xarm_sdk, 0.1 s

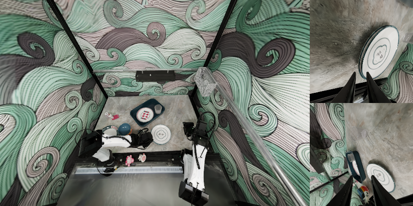R 212 -307 202, 75 19 -63, -62 -15 -77, 41. L 145 -31 52, 33 -45 -83, 49 -67 56, 26. Camera -135 -70 894, 65 0 -76, -1 -100 -1
right.set_servo_cartesian([212.0, -307.4, 202.0, -129.4, 0.3, -75.8])
right.set_gripper_position(375)
left.set_servo_cartesian([145.2, -31.4, 51.6, 145.9, 0.0, 36.2])
left.set_gripper_position(234)

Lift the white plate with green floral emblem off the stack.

right.set_servo_cartesian([212.2, -307.4, 201.8, -129.4, 0.3, -75.8])
right.set_gripper_position(377)
left.set_servo_cartesian([148.2, -36.2, 39.1, 146.1, -0.1, 36.1])
left.set_gripper_position(237)
